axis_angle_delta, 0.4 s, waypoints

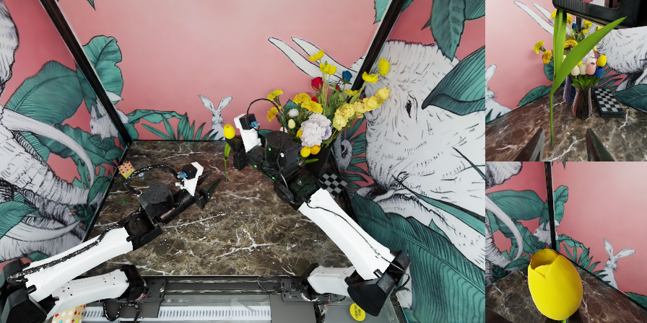R 318 -25 450, 69 71 -9, 71 -70 -5, 4. L 264 31 334, 71 -70 -4, -70 -71 -1, 41. Camera -118 -53 882, 63 -2 -77, 0 -100 2

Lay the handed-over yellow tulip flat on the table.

right position: 0.0 0.0 -0.3; rotation: -0.62 0.79 0.01 0.6; gripper: 0.0
left position: 6.9 -4.3 0.5; rotation: 0.56 -0.74 0.38 8.5; gripper: 4.0
